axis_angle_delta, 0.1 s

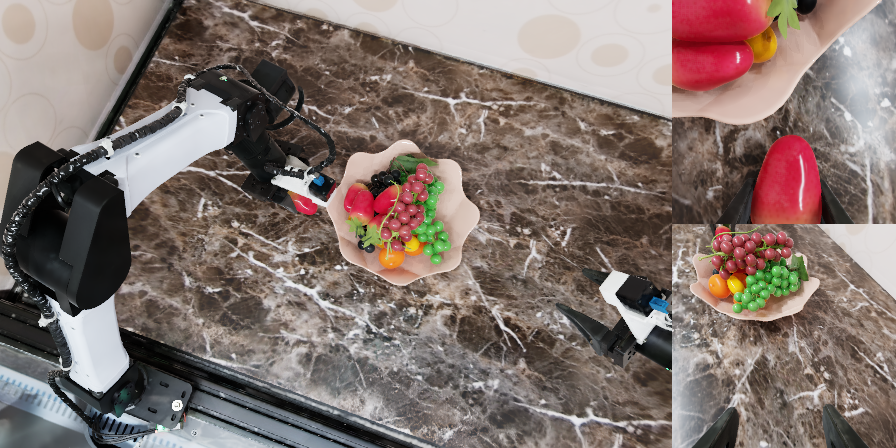R 340 -280 151, 39 75 -53, 92 -37 14, 58. L 373 157 56, -10 -45 -89, -98 19 1, 38. Camera 156 14 748, 27 9 -96, 33 -94 0

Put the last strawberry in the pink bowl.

right position: 0.0 0.0 0.0; rotation: 0.88 0.31 0.35 0.1; gripper: 5.7
left position: -0.2 0.4 1.3; rotation: -0.14 -0.94 -0.30 0.9; gripper: 3.4
